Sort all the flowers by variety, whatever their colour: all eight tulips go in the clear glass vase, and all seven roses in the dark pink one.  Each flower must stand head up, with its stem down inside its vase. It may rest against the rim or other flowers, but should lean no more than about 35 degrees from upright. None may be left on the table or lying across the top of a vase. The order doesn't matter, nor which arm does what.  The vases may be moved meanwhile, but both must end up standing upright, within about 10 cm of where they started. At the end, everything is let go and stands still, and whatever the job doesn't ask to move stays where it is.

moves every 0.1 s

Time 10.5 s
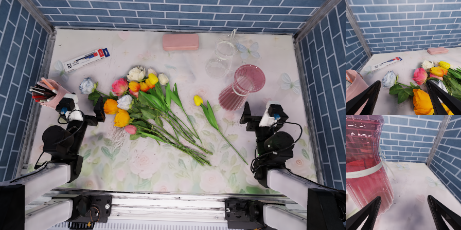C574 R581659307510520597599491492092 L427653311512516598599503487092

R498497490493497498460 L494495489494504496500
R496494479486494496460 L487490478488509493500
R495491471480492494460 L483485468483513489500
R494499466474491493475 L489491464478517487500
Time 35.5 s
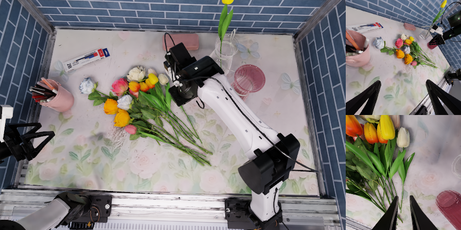C574 R510659311490598517583499555023 L407638278562554556578450462092

R483546516
R486545512
R487542510
R489539507
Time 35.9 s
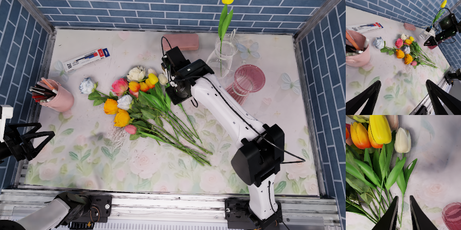C574 R507669316489598518584499554023 L407638278562554556578450462092

R492541504
R493541501
R494537500
R495534499
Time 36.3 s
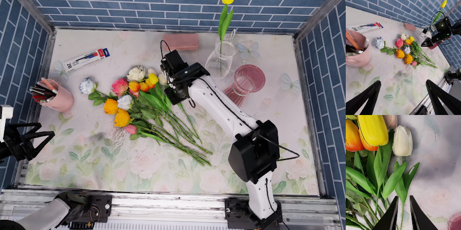C574 R505675318489598519584499554023 L407638278562554556578450462092

R495532498
R496530497497500498500
R497530496497500498500
R497530496497500498500
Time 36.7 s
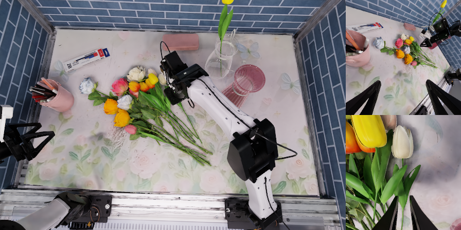C574 R505678319488597520584499554023 L407638278562554556578450462092

R498530497497500498500
R498529500497500498500
R499527499497500497500
R500525498497500497500
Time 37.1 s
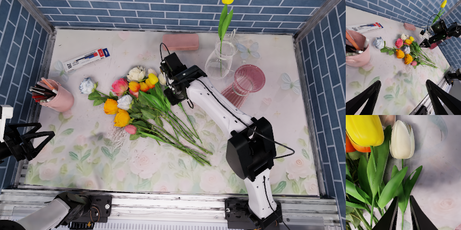C574 R505680319489598519584499554023 L407638278562554556578450462092

R499521498497500498500
R499518499498500498500
R499518499
R499518499
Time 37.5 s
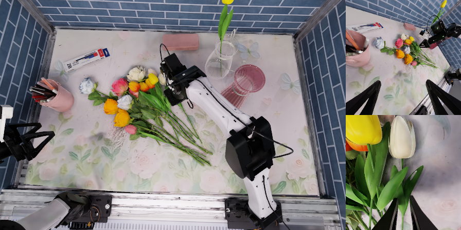C574 R505681319489598519584499554023 L407638278562554556578450462092

R499516498
R498510499
R498503500
R498500500
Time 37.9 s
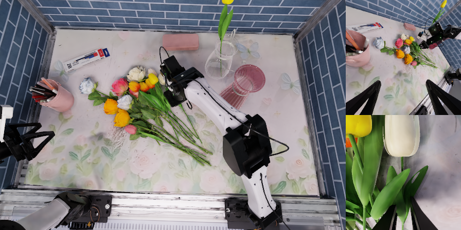C574 R505685319490598517584499554023 L407638278562554556578450462092

hold
hold
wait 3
R501501500
R500502499
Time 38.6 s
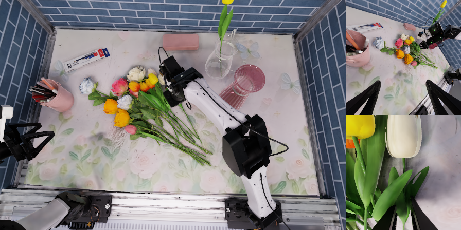C574 R504685319490598517584499554023 L407638278562554556578450462092

R500501499499500500478
R500502499499500500478
R500502499499500500492
R501502499
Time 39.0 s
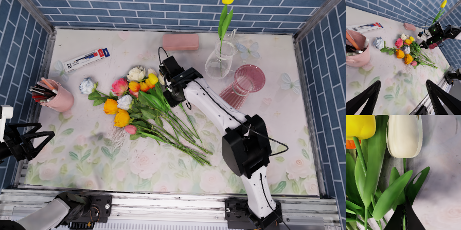C574 R504685319490598517584499554002 L407638278562554556578450462092

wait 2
R501485498504500503499
R501468498509500505499
R503449496515500509499
R502429497521500513499
R499411500528500517499
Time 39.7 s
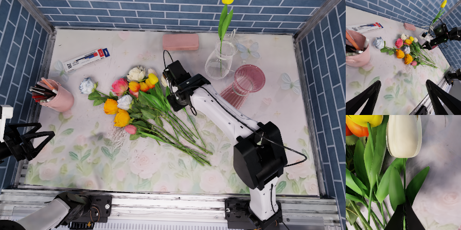C574 R507681314488597521584499554002 L407638278562554556578450462092

R494424506525500515499
R495427505525500515499
R499431504525502513499
R508429498525504512499
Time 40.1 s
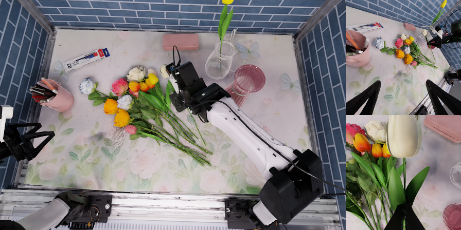C574 R507661313476587543584497554002 L407638278562554556578450462092

R511421507527509511499
R513417517529514510499
R516423522527518507499
R521431521525521505499
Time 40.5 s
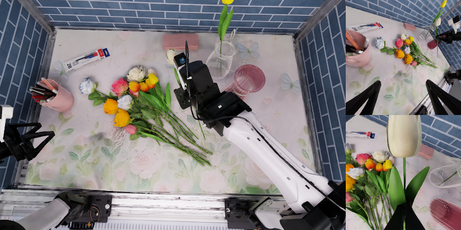C574 R511642317478574564590490542002 L407638278562554556578450462092

R523432520524522504499
R524424521526523505499
R518431517523517506499
R519427517524517506499
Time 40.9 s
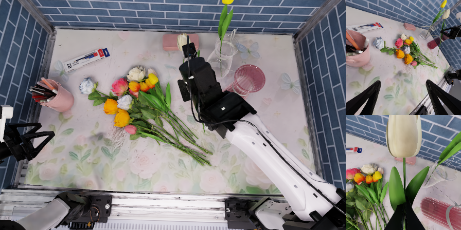C574 R517632322492564576596483524002 L407638278562554556578450462092

R522426517524519506499
R526420519526521506499
R521432514522516506499
R524434514522517506499
